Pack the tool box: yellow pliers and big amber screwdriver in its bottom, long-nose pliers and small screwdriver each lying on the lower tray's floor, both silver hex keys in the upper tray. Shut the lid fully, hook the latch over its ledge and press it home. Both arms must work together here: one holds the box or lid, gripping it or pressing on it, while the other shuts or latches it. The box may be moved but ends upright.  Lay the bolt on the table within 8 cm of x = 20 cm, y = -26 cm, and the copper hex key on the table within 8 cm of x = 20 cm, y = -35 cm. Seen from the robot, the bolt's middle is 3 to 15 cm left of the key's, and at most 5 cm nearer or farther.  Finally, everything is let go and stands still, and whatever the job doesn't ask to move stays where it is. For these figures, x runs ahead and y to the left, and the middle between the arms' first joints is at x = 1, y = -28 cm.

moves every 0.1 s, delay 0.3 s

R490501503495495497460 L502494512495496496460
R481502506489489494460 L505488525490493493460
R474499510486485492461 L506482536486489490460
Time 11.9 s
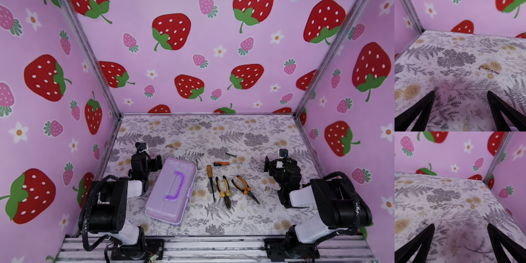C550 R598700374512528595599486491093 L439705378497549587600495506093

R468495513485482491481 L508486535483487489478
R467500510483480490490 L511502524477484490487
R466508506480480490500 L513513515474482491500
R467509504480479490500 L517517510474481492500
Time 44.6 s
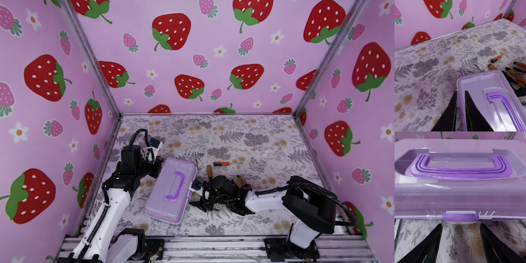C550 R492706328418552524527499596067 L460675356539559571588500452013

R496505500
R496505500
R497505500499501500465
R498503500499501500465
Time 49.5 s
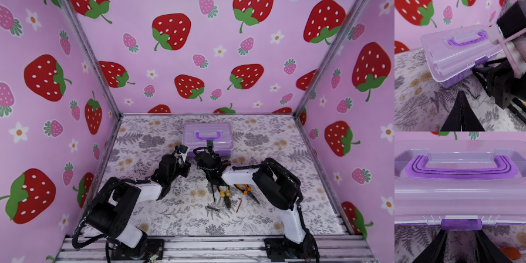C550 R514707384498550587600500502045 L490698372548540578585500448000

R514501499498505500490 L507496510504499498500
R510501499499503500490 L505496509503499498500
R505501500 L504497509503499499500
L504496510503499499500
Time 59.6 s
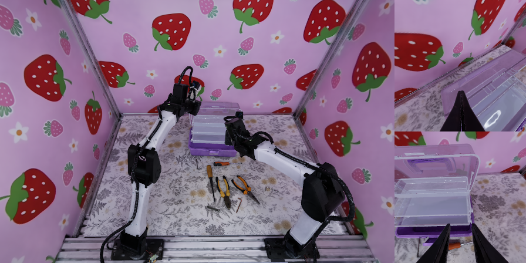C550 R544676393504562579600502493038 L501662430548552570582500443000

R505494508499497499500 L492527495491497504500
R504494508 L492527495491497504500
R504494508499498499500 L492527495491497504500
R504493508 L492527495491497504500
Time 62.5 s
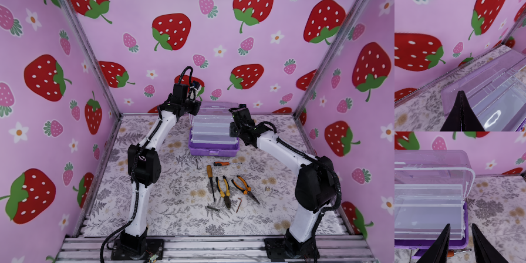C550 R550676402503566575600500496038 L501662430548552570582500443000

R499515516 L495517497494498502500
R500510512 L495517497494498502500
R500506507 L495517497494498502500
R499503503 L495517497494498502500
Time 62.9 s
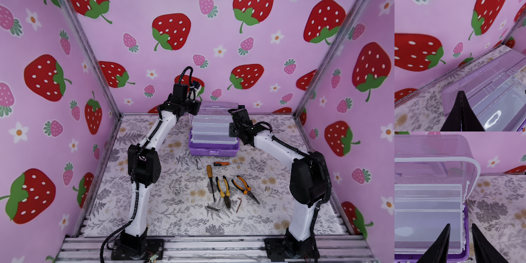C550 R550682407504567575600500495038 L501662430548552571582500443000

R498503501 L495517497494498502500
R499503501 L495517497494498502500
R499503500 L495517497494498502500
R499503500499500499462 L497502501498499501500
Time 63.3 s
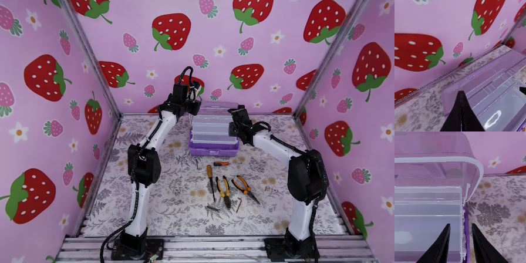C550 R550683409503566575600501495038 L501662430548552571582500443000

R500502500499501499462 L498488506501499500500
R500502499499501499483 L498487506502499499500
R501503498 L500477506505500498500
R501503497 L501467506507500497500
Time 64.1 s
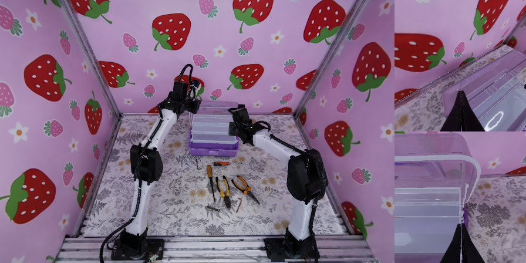C550 R551683410503566575600501495003 L500662432547553570583500444000

R502488512 L503467501509501497500
R503484520 L504467501509501497500
R503485527 L498469487507501497500
R504488527 L492473473505501498500
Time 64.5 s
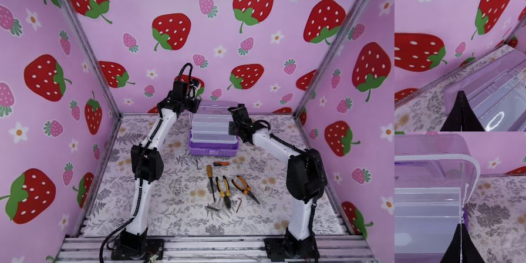C550 R550683410504567574600501494003 L500662433547554570583500444000

R505493520 L490473469504501498500
R505496517 L490460466507499497500
R504498515499498498498 L490455467508498496500
R503499516499497497498 L489466462505497497500
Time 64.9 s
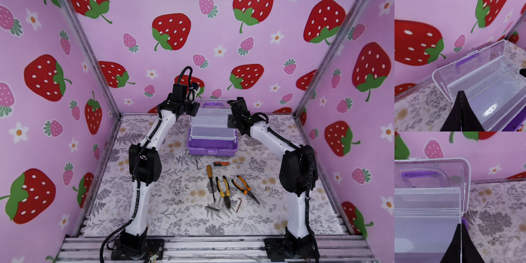C550 R550680419504566575600502493002 L498667428546559566583498444000

R502502518499497497498 L494480464500494496500
R501503520499496497498 L499493466496490496500
R501502516500496497498 L501496475496490496500
R501504516500496497498 L506503473494489496531
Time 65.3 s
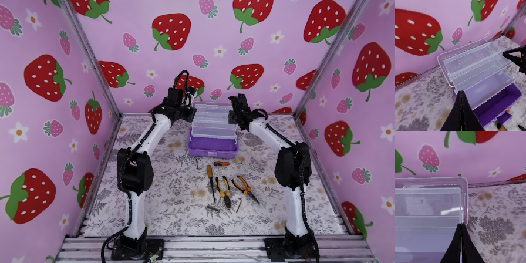C550 R552681426505566575600503491002 L494664416545561565584497445000

R500505516500496497498 L506506471492487496531
R500504515500496497498 L503503473493488497521
R500506515500496497498 L503504472493487497500
R500507515500496497498 L503506470493485498500
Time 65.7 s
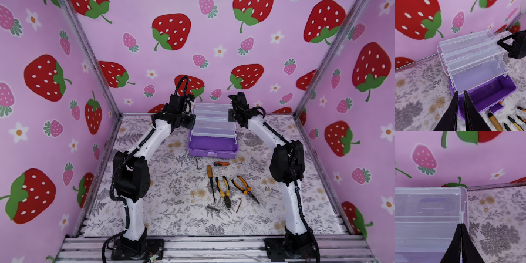C550 R552684433505566575600503491002 L494671408540568562588491453020

R500506514500496497498 L502507470493486499500
R500502508500497498498 L503509469493485500500
R503500503500498497498 L501512469494484500500
R504500500500499497498 L500513469494484501500
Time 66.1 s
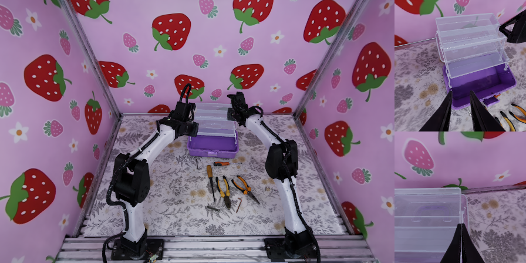C550 R552688438504566575600503492002 L496679399533575557592487464031

R503500500500499497498 L500514469495483502500
R503500500500499497498 L500514469496483502500
R503500500500499497498 L499516468496482503500
R503500500500499497524 L499516467497482504500
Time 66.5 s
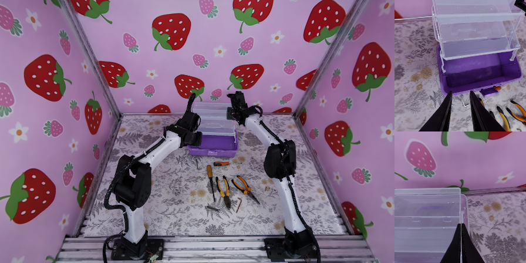C550 R552688440503566575600503493002 L498688389524582551596487476031

R502500500500499497524 L499516468499482505500
R502500500500500498518 L498519468499482506500
L497519469500482506500
L496518472500482506500
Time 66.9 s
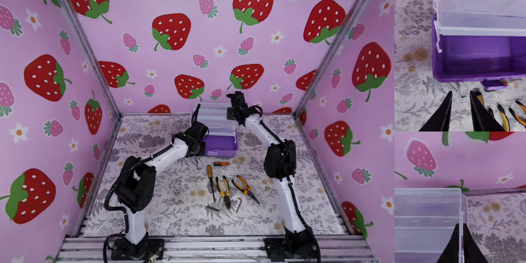C550 R552688440503566575600501495016 L500697379513587547599491489031

R500490495 L493511481501486505500
R499481492 L491506490501489504500
R499475490 L490504496501492503500
R500470489 L490503497501495503500
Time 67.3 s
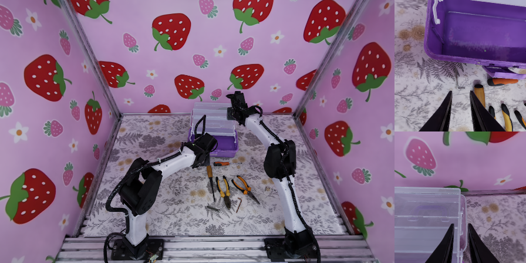C550 R552688440504566575600498496025 L502704370503589545600496502031

R500469487 L492504496501496503500
R498469485502501503500 L492504496501497503500
R498468483503501503500 L494502497501497503500
R497470483503501503500 L497499498
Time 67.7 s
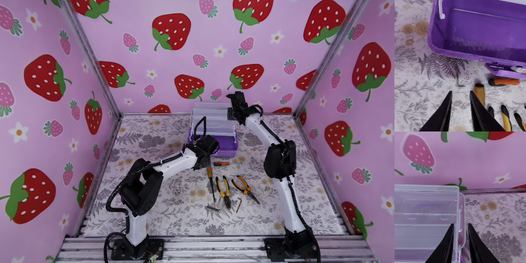C550 R553688438505568573600497495025 L501704369500589546600497507031

R496472484503501503500 L500498499
R496474487504501504500 L501498499
R496475487504501504500
R496474490505501504500
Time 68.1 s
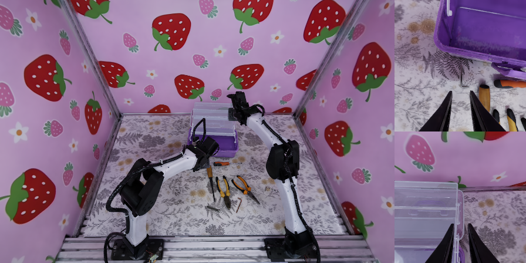C550 R553685435506569572600497495025 L499705369496588547600499510031

R496472494505501504500
R496473496505501504500
R497475497505501504500
R497475497505501504500
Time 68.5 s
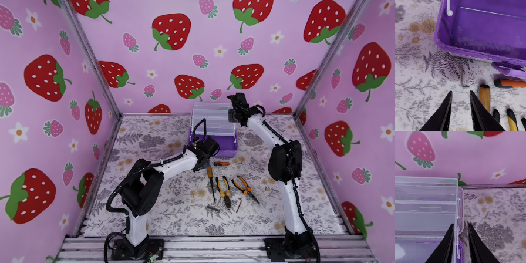C550 R553685432506570572600496495025 L499705368495588547599500510031

R497475497505501504500
R497477497505501503500
R497484498503500502500
R498495499
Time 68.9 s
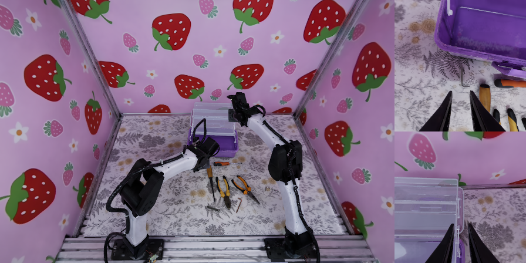C550 R553684431506569572600497495025 L499705368495588547599500510031

R500504500
R501507500
R501507500
R501507500
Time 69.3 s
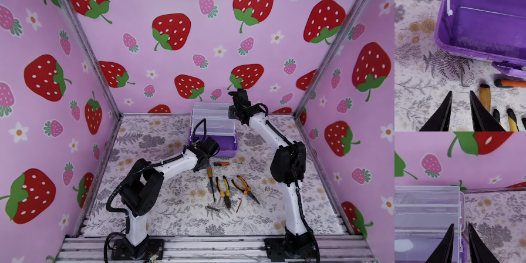C550 R552677431504566575600500494025 L499705368495588547599500510031

R501506500
R501506500
R500506500
R500506500
R501506500
R500506500
R500506500
R500506500
R500505500
R500505500
R500505500
R500505500
R500504500
R499502500
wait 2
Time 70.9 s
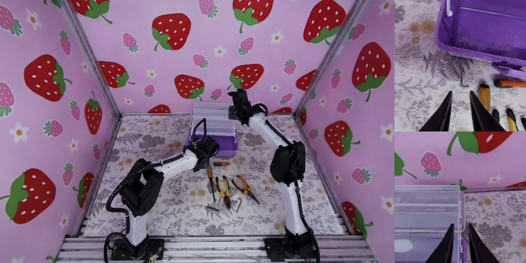C550 R552678431504566575600500494025 L499705368495588547599500510031

hold
R500498500
R500498500 L500512503
R500498500 L500521506500501499500
R499498500 L499528508
L497530505
L497533504497501502500
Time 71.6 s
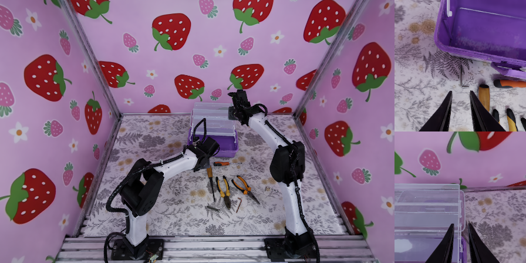C550 R552679431504567574600500494025 L500705369496588547599499510031

R501498501 L495533505497501502500
L494533505497500502500
L493532503497500502500
R499498500 L494530502497500502500
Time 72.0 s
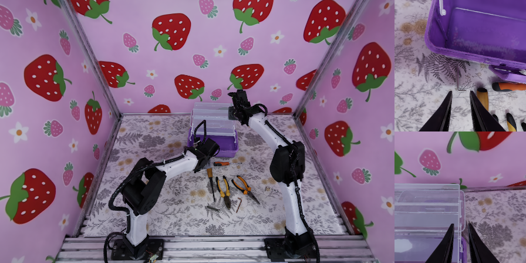C550 R552679431504567574600500494025 L501708370499587549600497509031

L494528502497500503500
L494528502497500503500
L493529502497500503500
L493526502497500502500
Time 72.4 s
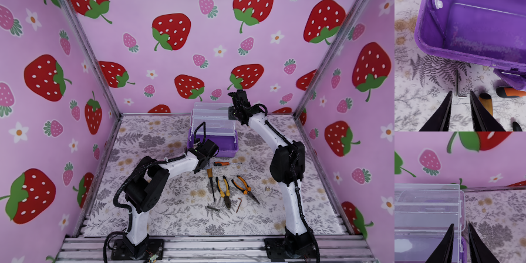C550 R552679431504567574600500495025 L501712372499587549600497509031

L492523501497500502500
L492521499496500502500
L492521498496500503500
L492521497496500503500
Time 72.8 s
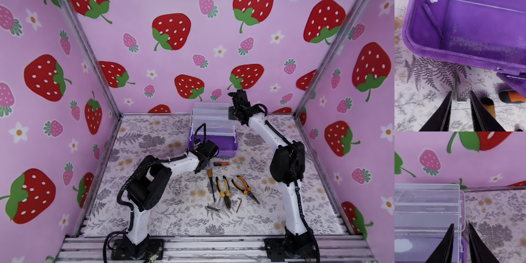C550 R552679431504567574600500495025 L502714373499587549600497508031

L492521497496500503500
L493518497497500503500
L496511498498500502470
L499503499500500500470
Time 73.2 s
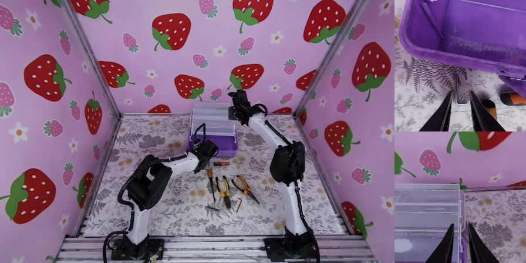C550 R552679431504567574600500495025 L501716373498587549600497508031

L499503498499500500487
L499503498
L499503497
L499503497
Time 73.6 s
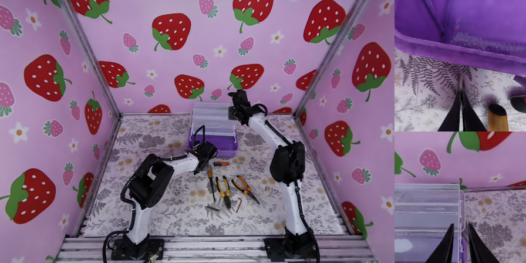C550 R552679431504567574600500495025 L500719373497588548600499508003

L499503497
L499503497
L499503497
L499503498
L499503497
L499503498
L499503498
L499503498
R498499488500495497519 L499488497
R495500475498491494519 L498473497
R495500469497489493510 L498465497
R490489468499487494500 L499451499
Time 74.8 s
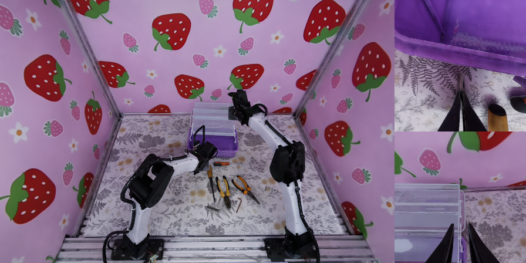C550 R552679431504567574600499495029 L500719373497588548600499508003

R487483469501485494500 L501438503503500498498
R488486466501485494500 L503426506506499497498
R490490474501488495500 L502435507506499497498
R491494474500488495500 L501438510506502498498
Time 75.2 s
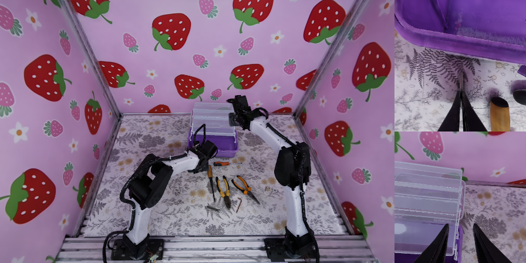C550 R552682422503571570600492504043 L499716371495591542600502508003

R491496472499487494500 L500441512506505499498
R491498465497485492500 L501436516507508498498
R491495473499488495500 L501444515507507498498
R491495474499488495500 L502443518508510498498
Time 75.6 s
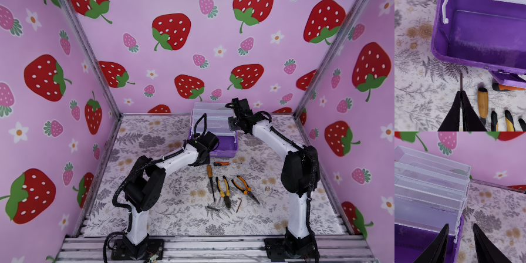C550 R549680414499572570598486516043 L500703372496590543600501507003

R493500471497487494500 L503441521508514498498
R493504467496485492500 L504437527510516497498
R491505466496483491500 L505436531511518497498
R491506465496482491500 L506442530510520499498
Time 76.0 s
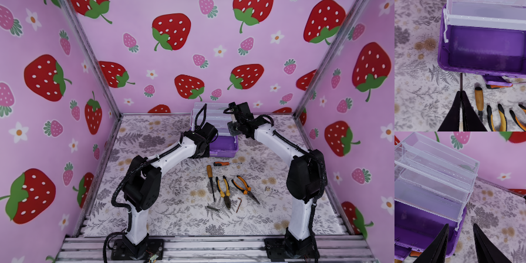C550 R547680406495573568594480528043 L500693377499590544600501499003

R492507466496483491500 L507449527508520500498
R492510464495481490500 L508458530509522501498
R491512462495479489500 L507463532511524502498
R491515460494477488500 L508468535513525503498
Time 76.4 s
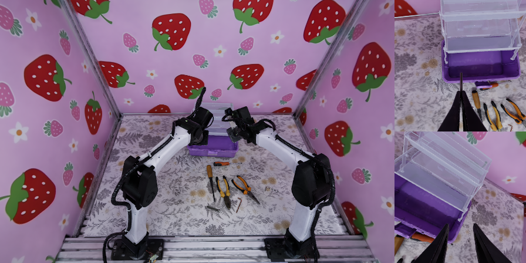C550 R545681399491575565587473542043 L501678386510586550599498484003

R491517459494475488500 L509469538516526503498
R492518461494474488500 L511471539518526502498
R492520462495474488500 L512470540521526502498
R492521466495474488500 L513468542523526502498
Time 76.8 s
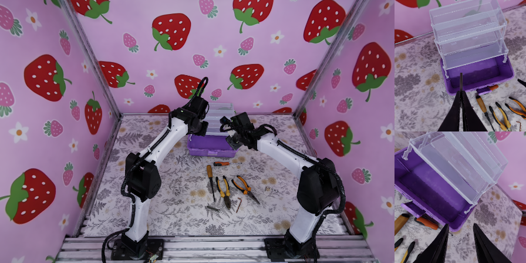C550 R542683390487578561574467559043 L501673396518584551593502464003

R491523468495473489500 L514465544525525501498
R491524473495473490500 L515465545527525501498
R492525475496473490500 L515466545528524502498
R491526478496472490500 L514469544529523503498
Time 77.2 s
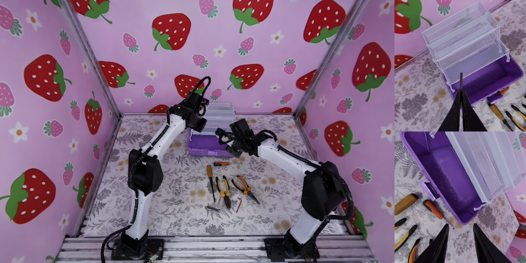C550 R540688381482582554553462575043 L502674406527581553582510443003

R490528480496472491500 L515469544530522503498
R490531481496472491500 L514471543531522503498
R490538481495472490500 L514471544532521503498
R493535483494479492500 L512467534528515501498
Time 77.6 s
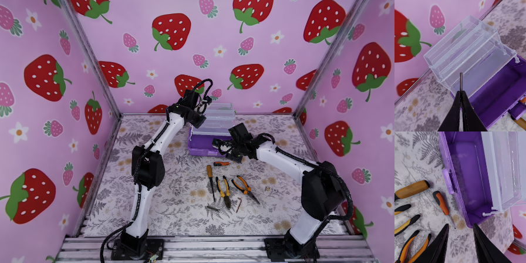C550 R538693377478585548529459587043 L503676417536574557567522429003

R495529485494486494500 L512465532527514501498
R498520487495492497500 L512463529526513500498
R499517488495495498500 L512465529526512500498
R499517488495496499500 L509467525522509500498
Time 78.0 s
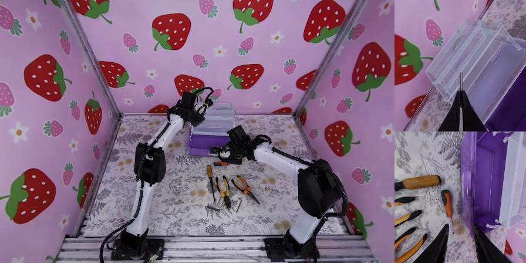C550 R535698375474587542506458591043 L505680426542567561552537423003

R500517487494497499500 L508465522521508499498
R500515489495498499500 L509462520520507498498
R500511492496499499500 L509460520520507498498
R500506495 L508461520519506498498
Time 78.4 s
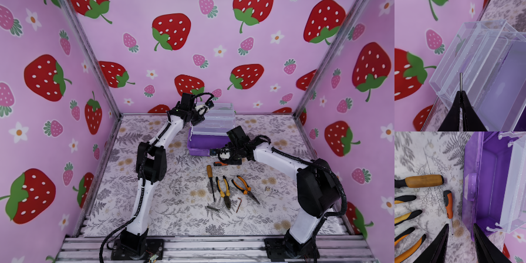C550 R535700374473587541502458591043 L506683431546562563542547422003

R501503497 L507463520518506498498
R501501499 L506467519517505498498
R501501499 L504470517516504498498
L503471514514503498498
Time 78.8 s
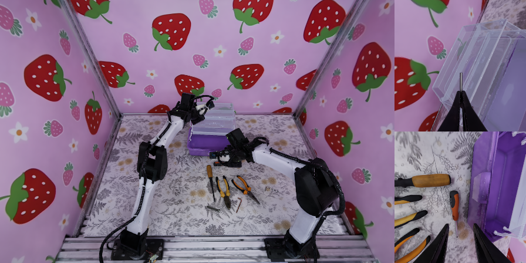C550 R535702372473589537500461592043 L507682434550558564537553424003

L503472513512502498498
L502472512511501497498
L502473511510500497498
L501473510510499497498
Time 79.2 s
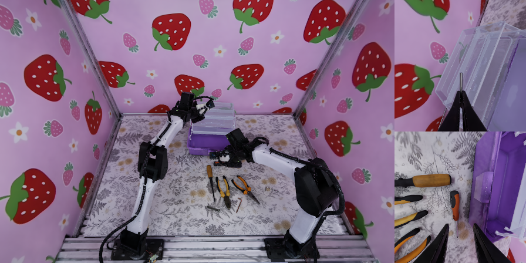C550 R535703372473589537500462592043 L508681436552555565533557425003

L501473510510499497498
L501474509509499497498
L501477506508499498498
L501482504506500499498
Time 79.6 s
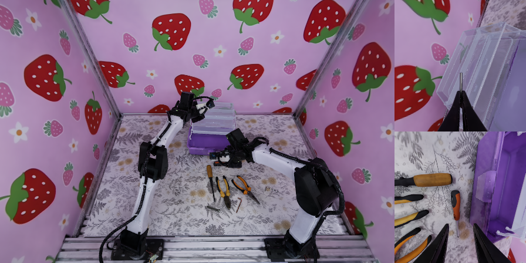C550 R535703371474589536500462593043 L508680437553553566532559426003

L501489501
L500492499
L500494499
L500495498
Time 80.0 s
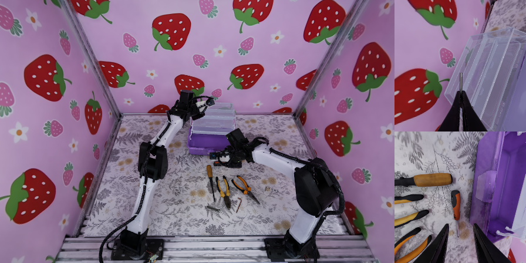C550 R535703371474589536500462593043 L508676439554548569534563430003

L500495498
L500496498
L501496498
L501496498
L500496499
L500496499
L500496499
L500496498
L500496499
L500497499
L500497499
L500497499
L500497499
L500496499
L500496500
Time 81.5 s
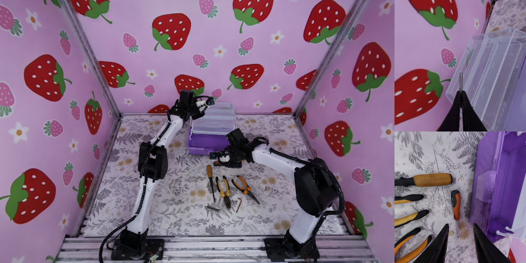C550 R535703371474589536500462593043 L508676439554548570534563430003

L500497500
L500498500
hold
hold
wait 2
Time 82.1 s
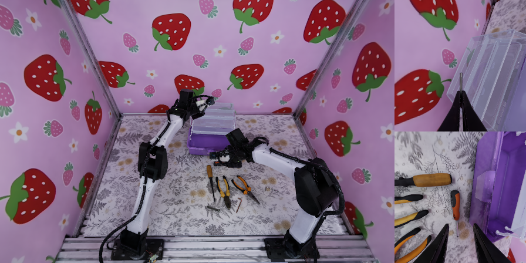C550 R535703372474589536500462593043 L508675439554547570534564431003

R499512502500499500500 L501511504498500500498
R498521504500497500500 L501519507
R497527506500496500500 L502525509497500501498
R498522503501496500500 L502533508495501501498
R499520501501496500500 L502544508493501502498
R498517501501496501500 L502552506492501503498
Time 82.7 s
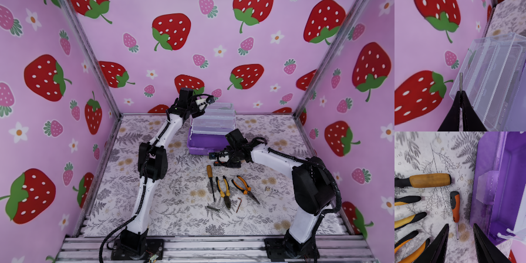C550 R534706373474589536500462593043 L508671439554546571534565432003

R499518502500496501500 L501553505492501502498
R499518500499496501500 L501550505492501502498
R500515498499497501500 L501546504493501502498
R500513498 L501548505493501502498
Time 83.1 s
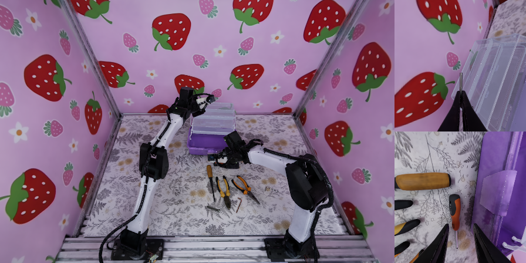C550 R533710374473589537498461592043 L509672441554545571534566433003

R500513498 L501548504494501502498
R500515498 L501549504494501501498
R500516498 L501550504494501501498
R501514497 L501544504495501501498
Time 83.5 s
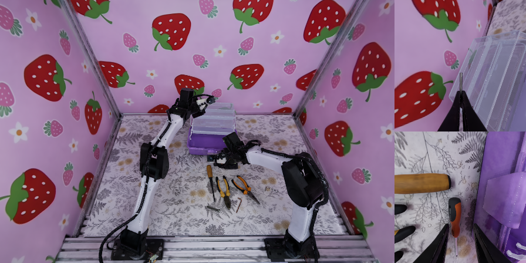C550 R532713375473589537497461592043 L509674441554546571534565432003

R501511496 L501537504496501501498
R502508495 L501535504496500501498
R502507495 L501536504495501501498
R503507494 L500537504495501501498
